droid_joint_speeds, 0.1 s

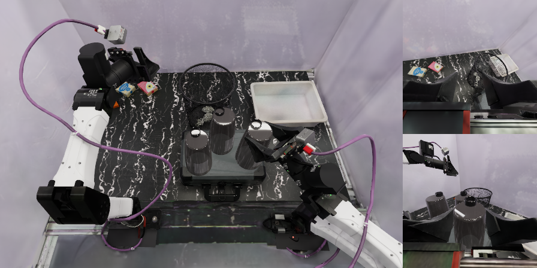R joints 42 27 18 29 -1 1, 205 -115 310, 69 64 35, 68 -74 0, 76. L joints 1 77 82 -18 24 -11, 415 235 369, 90 -39 -20, -33 -90 28, 66. Camera -124 31 855, 50 3 -86, 3 -100 -2

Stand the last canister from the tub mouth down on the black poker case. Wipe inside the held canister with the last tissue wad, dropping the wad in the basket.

[-0.05, 0.01, -0.09, 0.10, -0.03, 0.03, 0.62, 0.00, 0.00, 0.00, 0.00, 0.00, 0.00, 0.28]
